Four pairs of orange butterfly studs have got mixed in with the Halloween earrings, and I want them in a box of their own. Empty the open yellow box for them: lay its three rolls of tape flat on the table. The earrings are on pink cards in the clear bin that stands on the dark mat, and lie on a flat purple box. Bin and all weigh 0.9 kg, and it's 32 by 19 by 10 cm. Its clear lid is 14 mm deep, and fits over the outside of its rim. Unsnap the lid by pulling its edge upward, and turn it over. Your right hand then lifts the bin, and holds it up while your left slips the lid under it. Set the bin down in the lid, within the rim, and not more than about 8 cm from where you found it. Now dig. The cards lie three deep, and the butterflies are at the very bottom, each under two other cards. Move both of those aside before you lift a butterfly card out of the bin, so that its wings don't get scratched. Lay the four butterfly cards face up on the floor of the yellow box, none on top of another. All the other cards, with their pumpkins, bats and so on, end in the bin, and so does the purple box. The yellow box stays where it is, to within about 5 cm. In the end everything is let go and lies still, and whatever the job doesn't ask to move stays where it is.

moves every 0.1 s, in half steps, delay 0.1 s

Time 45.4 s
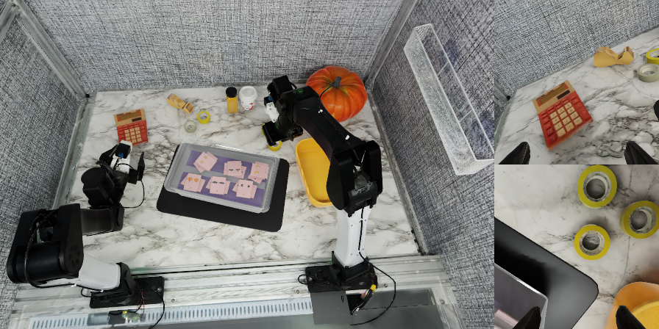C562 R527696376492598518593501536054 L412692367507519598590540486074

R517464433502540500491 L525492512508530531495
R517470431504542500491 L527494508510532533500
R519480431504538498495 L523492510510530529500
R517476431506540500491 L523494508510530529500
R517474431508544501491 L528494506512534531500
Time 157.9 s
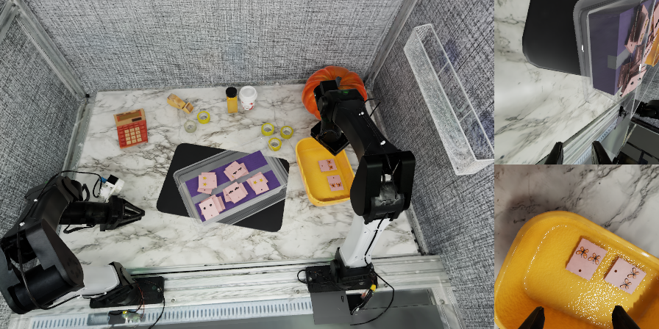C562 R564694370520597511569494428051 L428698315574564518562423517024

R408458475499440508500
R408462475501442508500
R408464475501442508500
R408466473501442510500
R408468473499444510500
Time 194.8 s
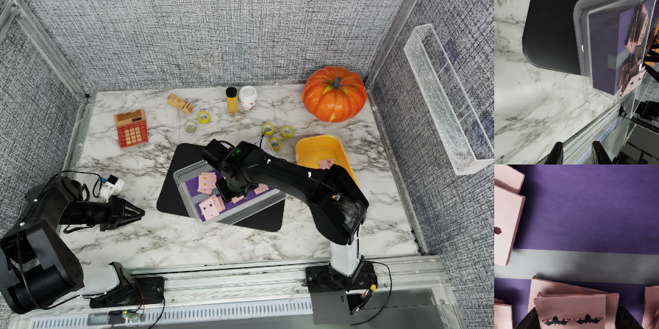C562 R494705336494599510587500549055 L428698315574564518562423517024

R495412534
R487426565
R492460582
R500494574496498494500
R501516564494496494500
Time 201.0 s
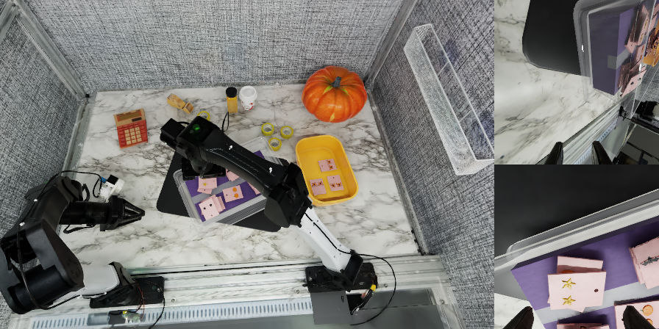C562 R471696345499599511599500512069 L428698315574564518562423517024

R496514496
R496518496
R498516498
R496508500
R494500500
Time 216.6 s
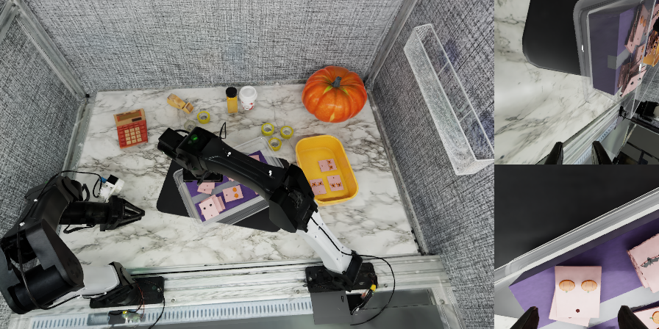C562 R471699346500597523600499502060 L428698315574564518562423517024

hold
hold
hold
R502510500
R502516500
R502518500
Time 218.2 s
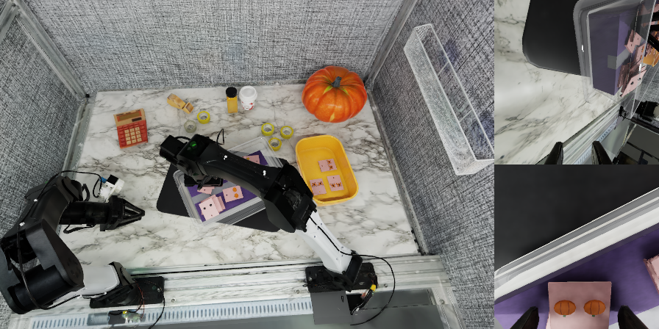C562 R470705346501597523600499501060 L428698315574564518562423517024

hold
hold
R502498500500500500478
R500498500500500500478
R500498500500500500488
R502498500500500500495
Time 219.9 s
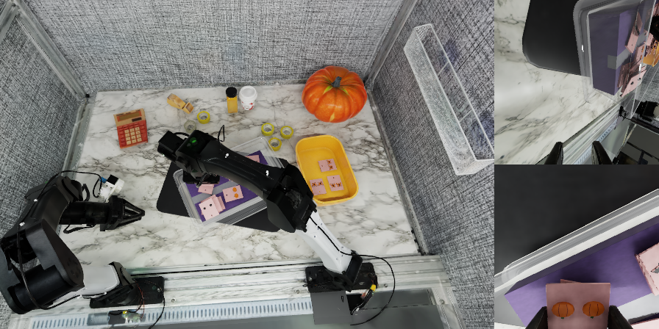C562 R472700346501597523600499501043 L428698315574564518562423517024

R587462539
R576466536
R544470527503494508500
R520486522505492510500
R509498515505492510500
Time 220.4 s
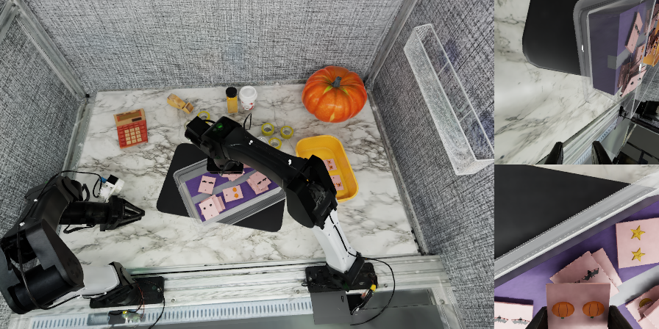C562 R489698353506598521600495498043 L428698315574564518562423517024

R505502512503492510500
R497494514503494510500
R493488516505496512500
R489488513505496512500
R489492507505496510500
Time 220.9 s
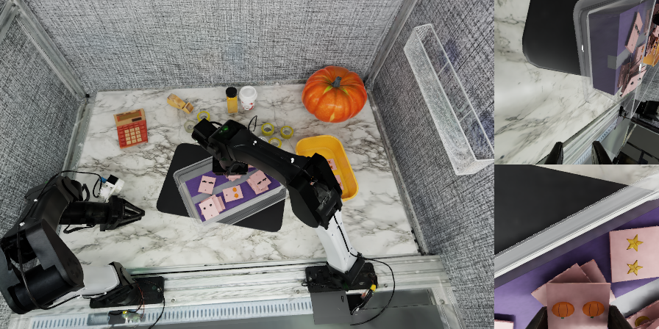C562 R491703353505598520600494500043 L428698315574564518562423517024

R487492507505498510500
R487488507505498510500
R487492507503498510500
R487496507503498508500
R487496507503498508500
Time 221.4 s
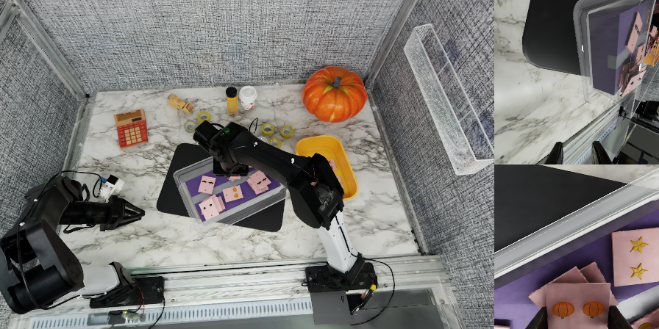C562 R491704353504598521600495501043 L428698315574564518562423517024

R487496507503498508500
R487496507503498508500
R487496507501498508500
R487496507501498508500
R488496505502498506500
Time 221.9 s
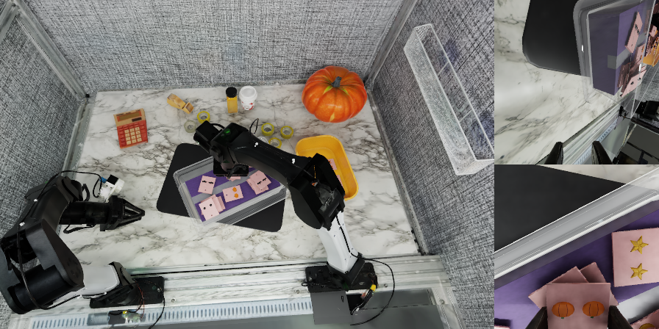C562 R491704353504598522600496501043 L428698315574564518562423517024

R488496505502498506500
R488496505502498506500
R490496505502498506500
R492496505
R504496498
R508498497
R510498497
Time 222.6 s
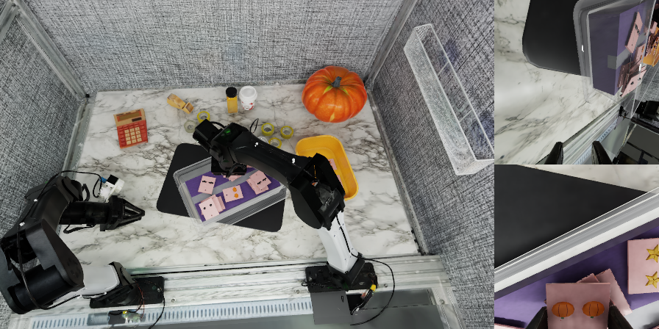C562 R489704355499597523600500502043 L428698315574564518562423517024

R510498497
R508498497
R508496497
R506496498
R504496498
R500496502
R498496506
R496494506
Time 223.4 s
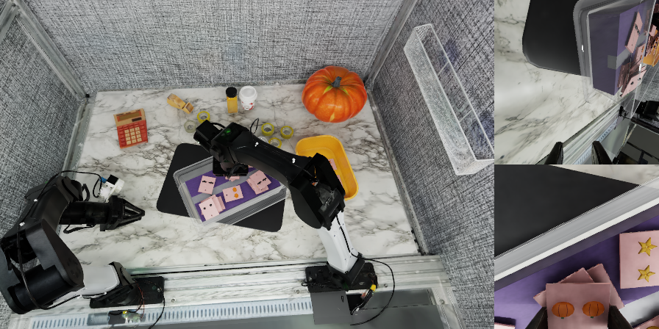C562 R490704354502598521600498502043 L428698315574564518562423517024

R496494506
R496496506
R496496506
R496496504
R496496504
R496496504
R496498502
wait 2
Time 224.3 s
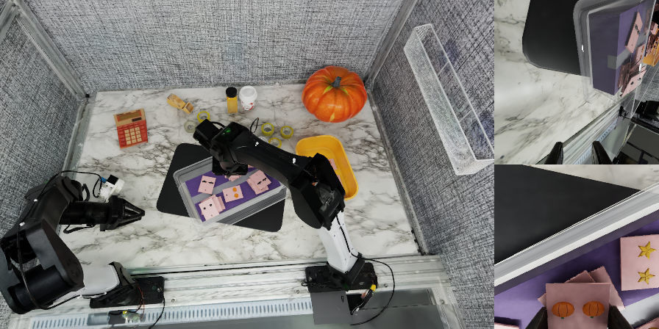C562 R490703354501597522600499502043 L428698315574564518562423517024

hold
hold
R502500498500500500514
R502500498500500500509
R502500498500500500505
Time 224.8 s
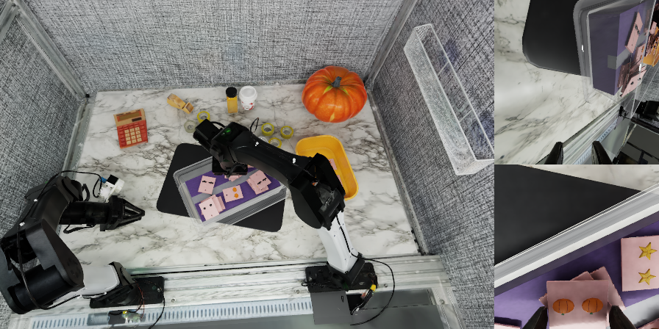C562 R490703354500597523600499502054 L428698315574564518562423517024

hold
hold
hold
hold
R502480498498498498500
R502458498498494498500
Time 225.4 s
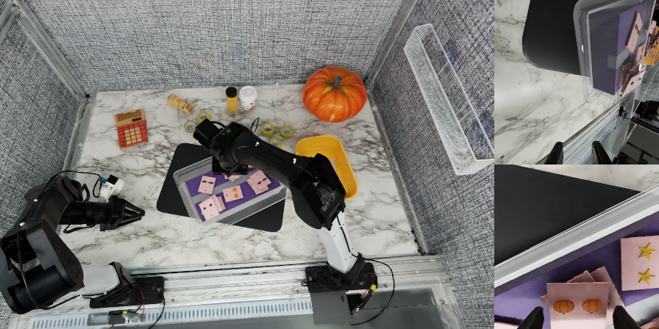C562 R490703354500597523600499502053 L428698315574564518562423517024

R490444475496482494500
R478440452495472492500
R482458447493472489500
R475478426491470487510
R472492420491470487510
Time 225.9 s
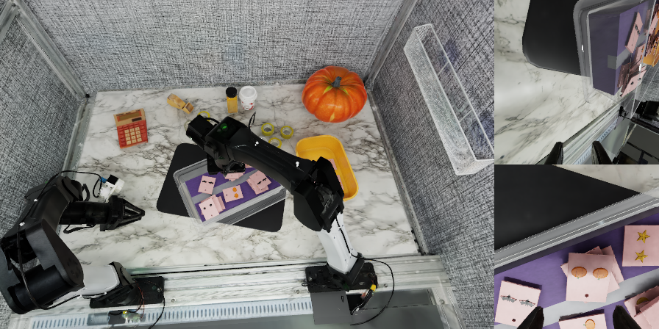C562 R486694349500598522599497514056 L428698315574564518562423517024

R466496413491470487507
R473494434493476491500
R474494440495478492507
R478498446495480492506
R478500444493482491500
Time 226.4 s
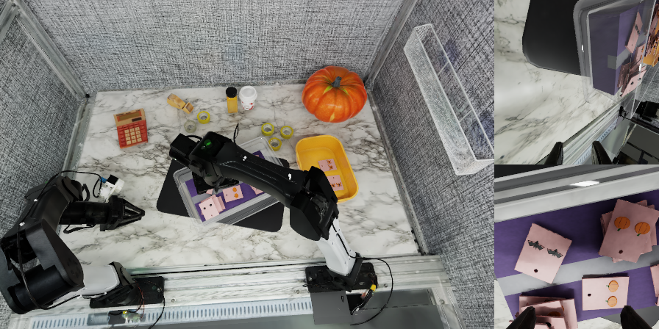C562 R481693336502598519596493528068 L428698315574564518562423517024

R476504446493482491500
R483508463495486492500
R488514469495488492500
R490520471493490491500
R488520471493490491500
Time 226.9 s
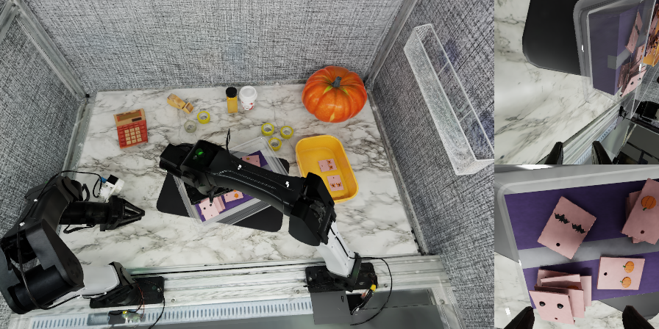C562 R477691329501598519593492536068 L428698315574564518562423517024

R488520471493490491500
R486520473493490491500
R488522473493490489500
R490526477493492489500
R493532481493494489500
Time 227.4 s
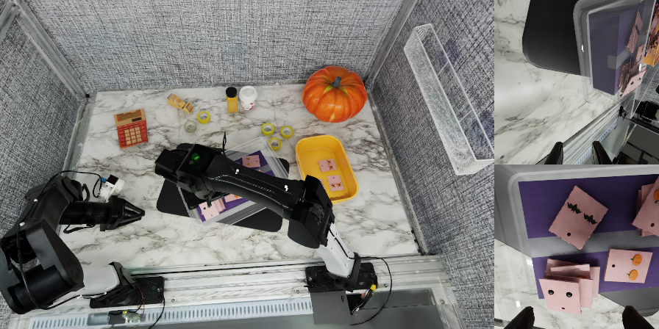C562 R475690326501598519591492540068 L428698315574564518562423517024

R495536486493496491500
R497536488493496491500
R497536488493496491500
R499534488493496489500
R497534488493496491500
R497534488493496491500
R497534488493496491500
R499530488495496492500
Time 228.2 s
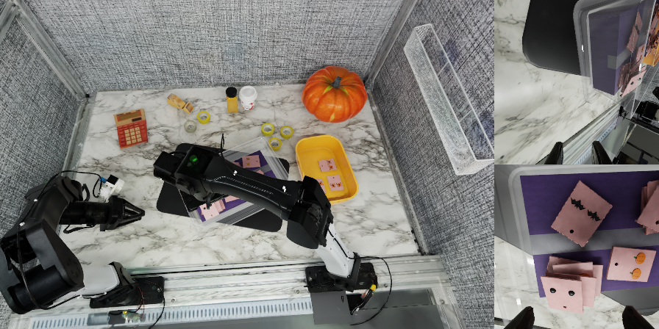C562 R475692325502598518591490541068 L428698315574564518562423517024

R499520490494498494500
R500508494
hold
hold
R500496502
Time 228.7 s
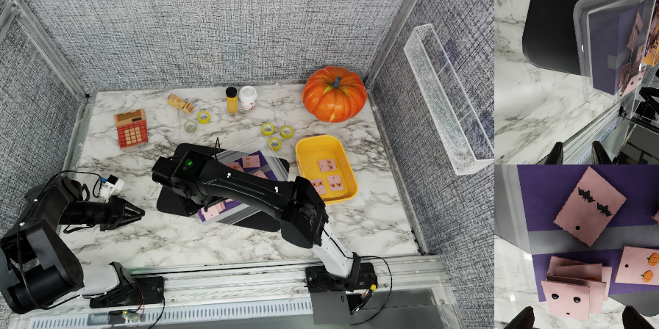C562 R475695324505599516590489542068 L428698315574564518562423517024

R500496502
R500496502
R500496502
R500496502
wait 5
R500506502502500500505
R500512502502500500505
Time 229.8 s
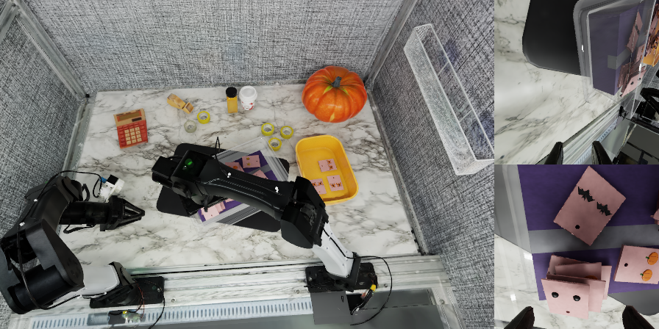C562 R475695324505599516590489542069 L428698315574564518562423517024

R500524502
R502532500
R502532500
R498526502
R498520502
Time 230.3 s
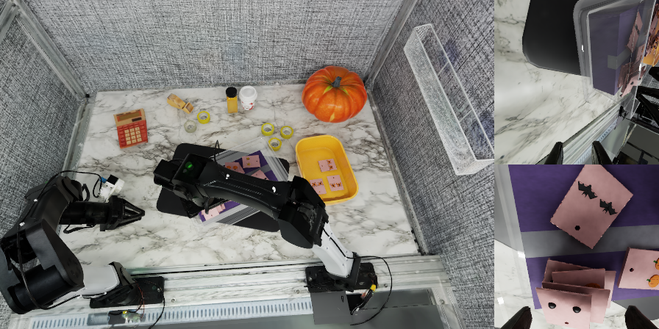C562 R476699324506599515590488542072 L428698315574564518562423517024

R498522502
R500520502
R500516502
R500512502
R500510500
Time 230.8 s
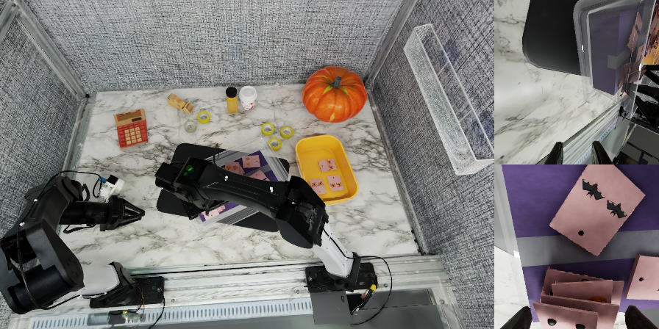C562 R475702324505599515590489542072 L428698315574564518562423517024

R502508500
R502508500
R502504500
R502504500
R504504500
R504504500
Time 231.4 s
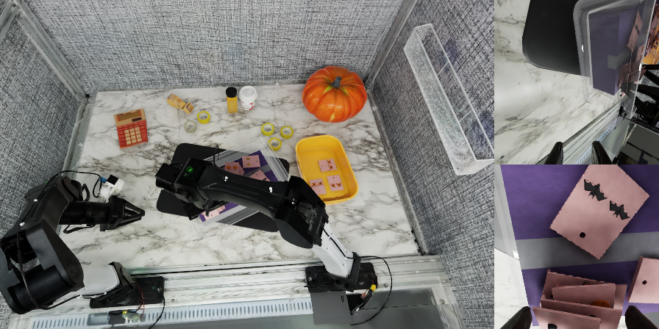C562 R475703324505599516590489542072 L428698315574564518562423517024

hold
R500496500
R500494500
R500492500
R500492500
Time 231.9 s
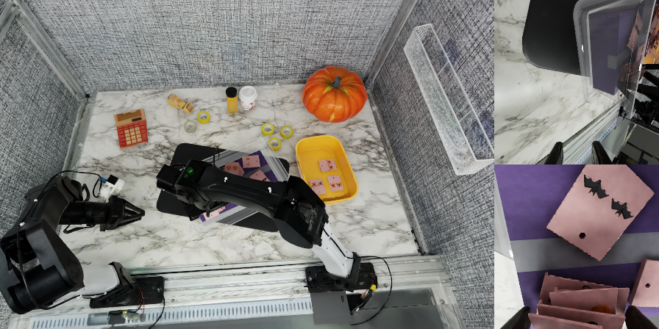C562 R475705324505599515590489542072 L428698315574564518562423517024

R500492500
R500492500
R500492500
R500494500
hold
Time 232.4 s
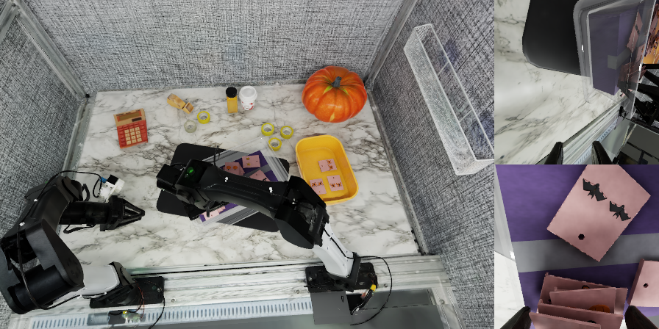C562 R475704324505599516590489542072 L428698315574564518562423517024

hold
hold
hold
R500500498498500500478
R500500498498500500478
R500500498498500500487
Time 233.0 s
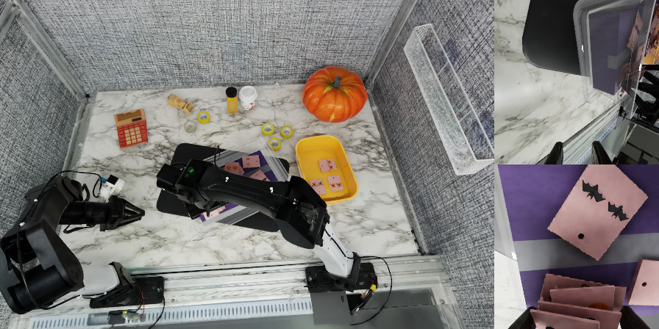C562 R475704324504599516590489542055 L428698315574564518562423517024

R500500498498500500495
R500500498498500500495
R500500498498500500495
R500500498498500500505
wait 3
R498496500500500500519
R498492502500500500519
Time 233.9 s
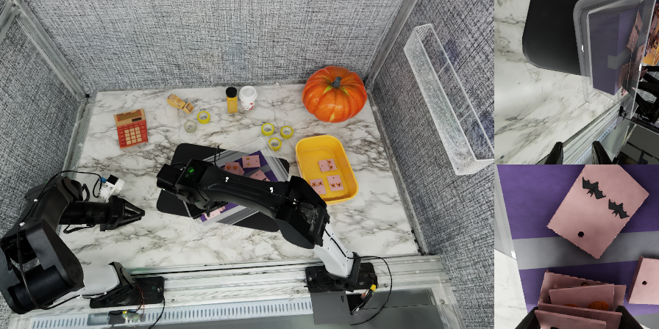C562 R476704324505599516590489542060 L428698315574564518562423517024

R496484504494500506513
R494478506487500511500
R495472508479500516500
R497468510472500520500
R501462512474500522500
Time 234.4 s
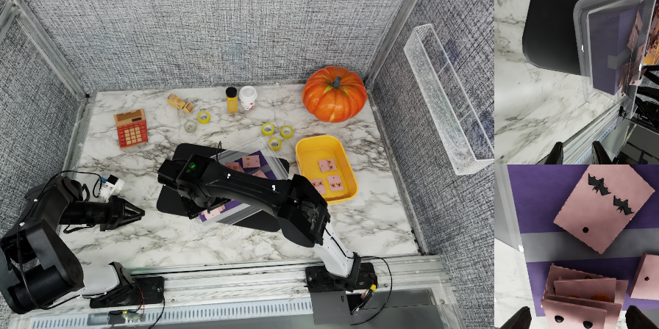C562 R475701324500600507591497542073 L428698315574564518562423517024

R503460508476500522500
R517464511483498517500
R529470518489496511500
R546482533496496506500
R557496542
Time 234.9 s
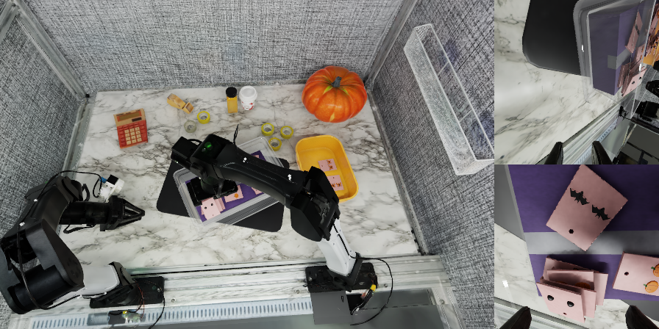C562 R479695328491600498591509541073 L428698315574564518562423517024

R563506547
R559510549
R538508533
R524514528500496504500
R518520523502496504500
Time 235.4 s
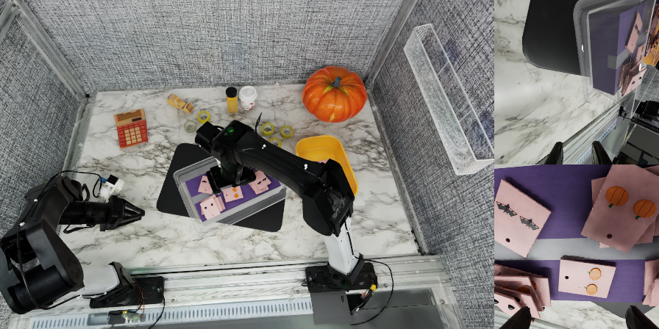C562 R491696336493600496591508540073 L428698315574564518562423517024

R513520517502496504500
R507524517
R499522514502498506500
R497522512502498506500
R499520510
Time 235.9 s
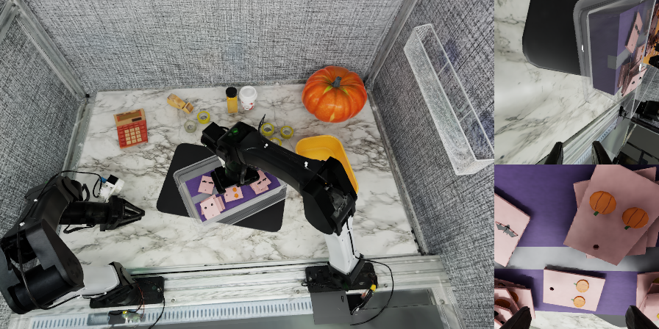C562 R493700337493600495590508542073 L428698315574564518562423517024

R497518510
R497520510
R497520510
R497518508
R499516508
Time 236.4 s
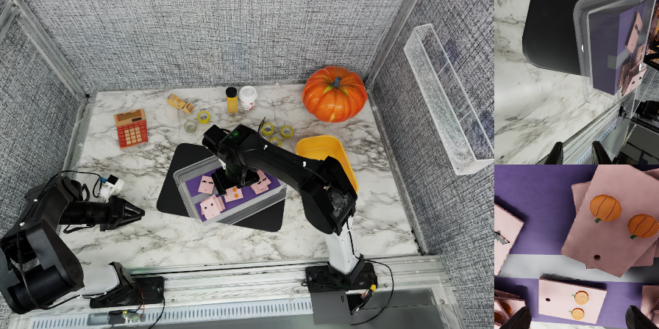C562 R493703337493600495590509542073 L428698315574564518562423517024

R499516508
R499514508
R500512506
R500510506
R500510506
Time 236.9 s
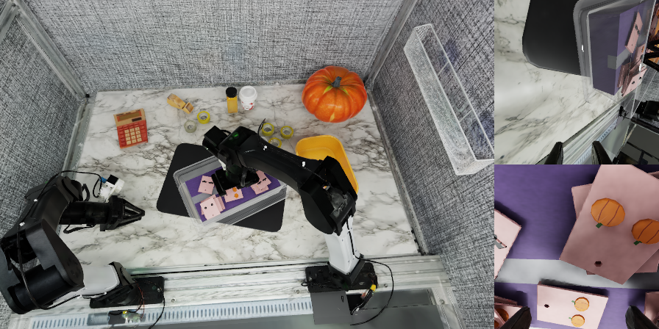C562 R492704337492600496590509542073 L428698315574564518562423517024

R502508506
R502508506
R502506504
R500504504
hold
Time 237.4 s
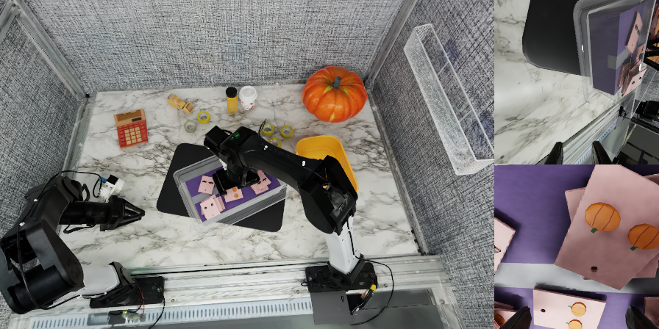C562 R493705338491600496590510542073 L428698315574564518562423517024

hold
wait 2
R500482500502500498500
R500464500
R492436495510500495500
R485414489517500491500
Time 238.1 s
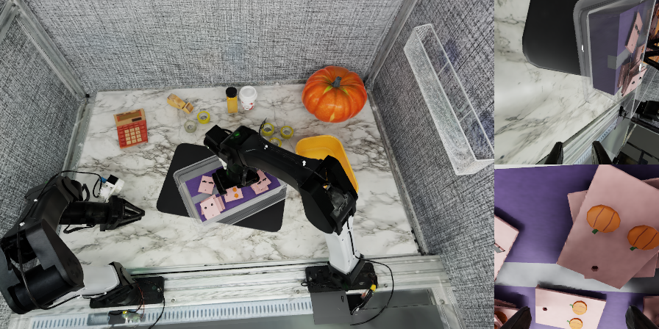C562 R492702339491600496590510542073 L428698315574564518562423517024

R468430470521502486500
R456456447519502483500
R462480447515504483500
R469498456513508483500
R474506472513510483500
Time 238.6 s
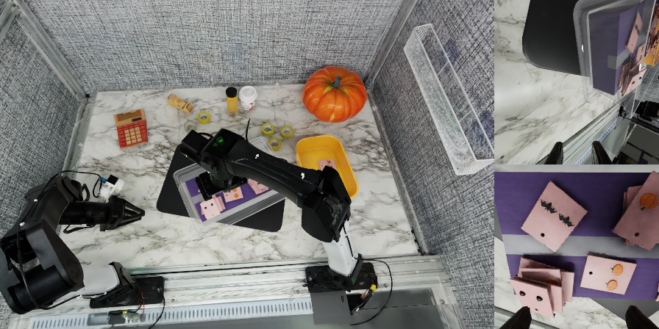C562 R482692330494600507589502546073 L428698315574564518562423517024

R476512478513510483500
R478512478511508485500
R485508485509506489500
R489508489509506489496
R490508493509506491500
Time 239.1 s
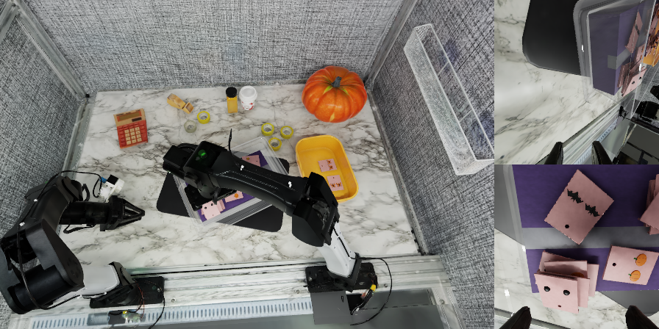C562 R478692326499599511590496544072 L428698315574564518562423517024

R489510491509504491500
R487512489507504490500
R487510489507504490500
R490510495507504492500
R496512498507504492500
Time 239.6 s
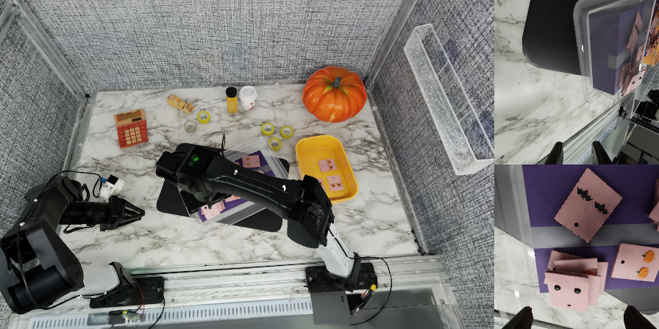C562 R475693324501599514590494543070 L428698315574564518562423517024

R500516500505502492500
R500516500505502492500
R500516500505502492500
R500516500505502492500
R500516500505502492500
R500516498505502492500
R500516498505502492500
R500514498502500494500
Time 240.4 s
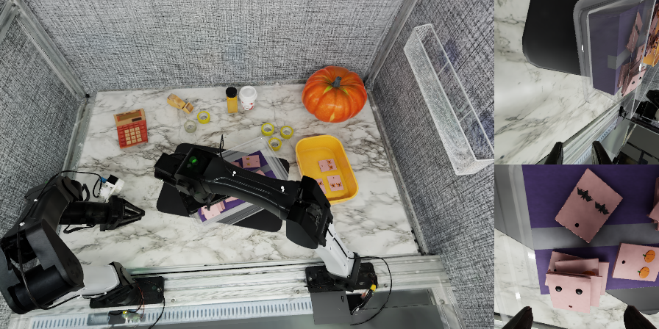C562 R475693324502599515590492542070 L428698315574564518562423517024

R500508500
hold
hold
hold
R502506500
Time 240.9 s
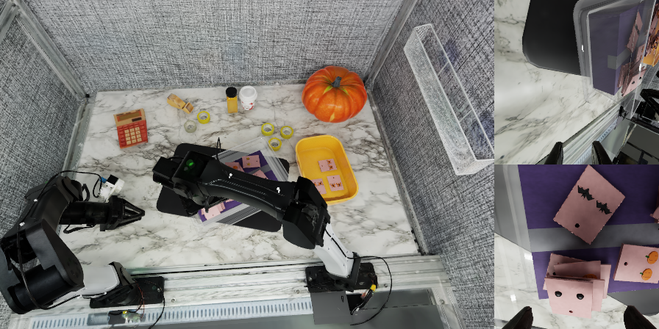C562 R475695324504599516590490542070 L428698315574564518562423517024

R500512500
R502524500
R502532500
R500530502
R494522504
R492518503
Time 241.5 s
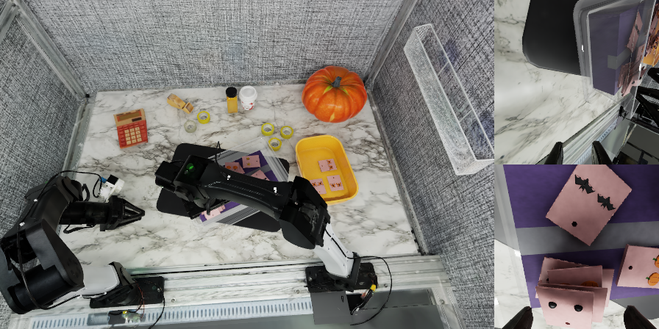C562 R476700323506599515590488542070 L428698315574564518562423517024

R496518504
R498514502
R498512502
R496510502
R498510502
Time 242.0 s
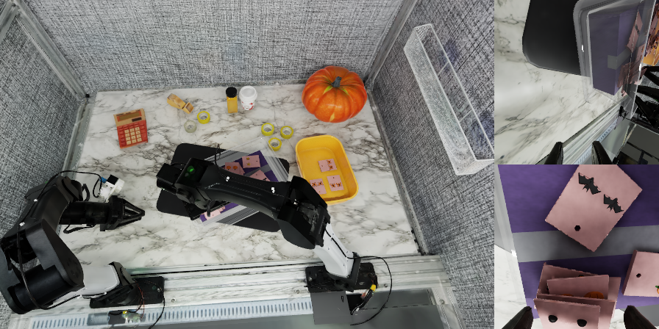C562 R476702323505599515590489542070 L428698315574564518562423517024

R498510502
R500508502
R500506502
R500506500
hold
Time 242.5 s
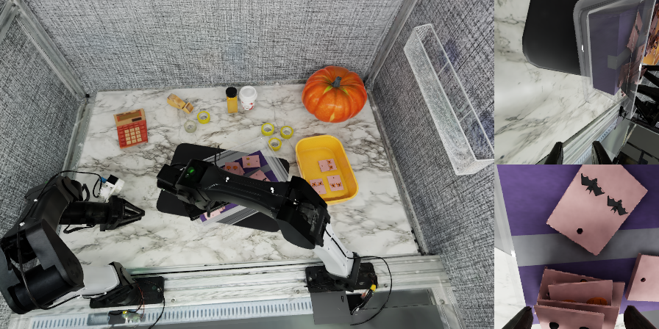C562 R476703323505599516590489542070 L428698315574564518562423517024

hold
hold
hold
hold
R500496500
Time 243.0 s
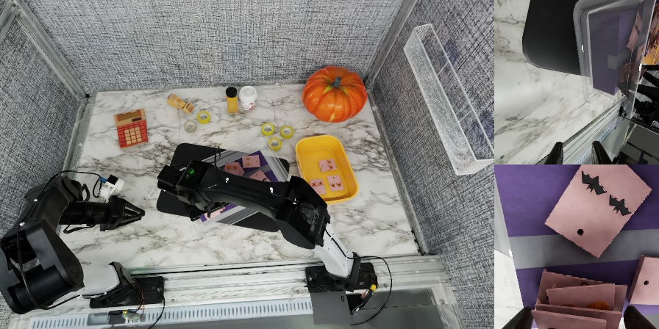C562 R476704323505599516590489542070 L428698315574564518562423517024

R500494500
R502494500
R500494500
R500494500
R500494500
R498494500
R498494500
R498496500
R498496500
R498496500
R498496500
R500496500
R500496500
R500496500
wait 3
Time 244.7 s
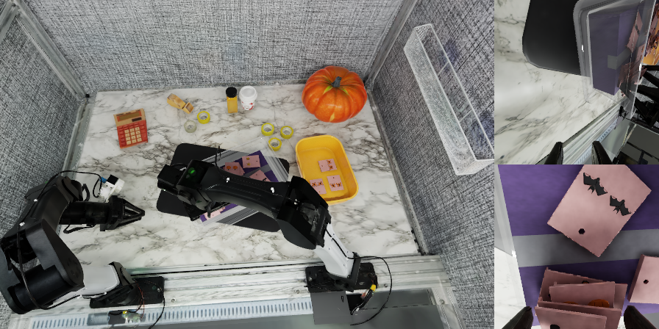C562 R476704323504599516590490542070 L428698315574564518562423517024

hold
R500502500500502498480
R500502500500502498480
R500502500500502498489
R500500502500502500495
R500500502500502500495
